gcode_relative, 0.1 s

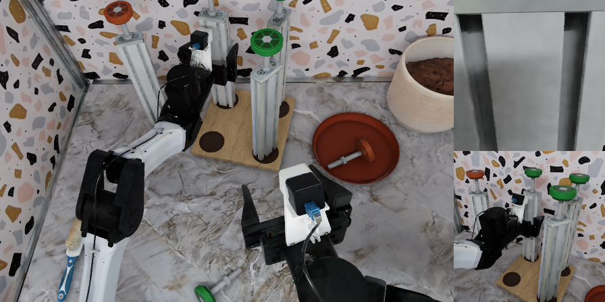R 215 -34 405, 94 32 -11, 32 -95 2, 86. L 670 102 232, 95 -29 10, -29 -96 0, 92. Camera 0 -10 853, 51 10 -85, 6 -100 -8

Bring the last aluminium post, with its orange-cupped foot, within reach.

T1 G91 G1 X0.0 Y0.0 Z0.0 A0.0 B0.0 C0.0 S88.0
T2 G91 G1 X-6.8 Y2.1 Z2.4 A0.0 B0.0 C0.0 S92.7
